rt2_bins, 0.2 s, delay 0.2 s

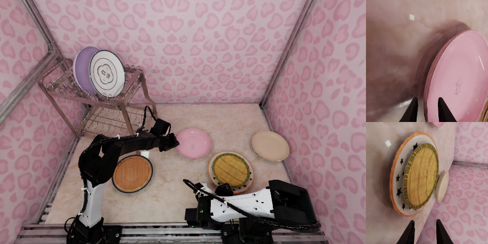R 150 -230 105, 76 -41 -50, 45 -22 87, 26. L 419 -12 30, 36 -50 -78, 8 -82 56, 29. Camera -130 -52 873, 64 0 -77, -1 -100 -1

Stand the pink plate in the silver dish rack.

0 128 128 128 128 128 128 183 128 128 128 129 128 129 206
